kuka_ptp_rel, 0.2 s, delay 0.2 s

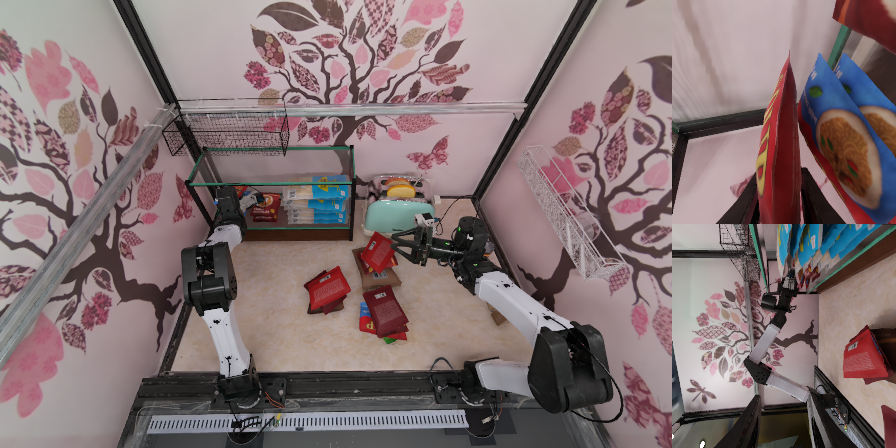R joints 9 75 46 17 -64 79, 312 -107 276, 30 95 -9, -3 -8 -100, 39. L joints 10 120 84 18 -16 88, 594 452 183, 86 42 -29, -29 -7 -96, 28. Camera -123 61 883, 64 0 -77, -2 -100 -1

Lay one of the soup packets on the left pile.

R: GRIP(38.1)
L: PTP_REL {A1 -0.01, A2 0.14, A3 0.27, A4 -0.08, A5 -0.02, A6 -0.02}
L: GRIP(25.3)
